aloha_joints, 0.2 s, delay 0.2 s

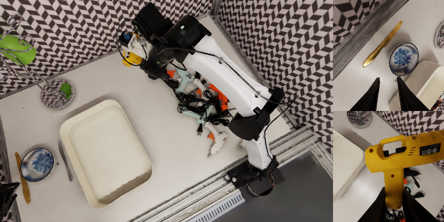R joints 24 126 141 -76 -2 -17, 468 -89 229, 42 22 -88, 64 -76 11, 31. L joints 38 97 75 -54 18 -10, 311 481 106, 35 -11 -93, 67 -67 33, 35. Camera 146 5 750, 28 -14 -95, -45 -90 0
[0.662, 1.701, 1.301, -0.948, 0.318, -0.182, 0.37, 0.420, 2.197, 2.457, -1.325, -0.040, -0.302, 0.33]

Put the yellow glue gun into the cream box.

[0.662, 1.701, 1.301, -0.948, 0.318, -0.182, 0.38, 0.516, 2.146, 2.347, -1.243, -0.028, -0.194, 0.00]
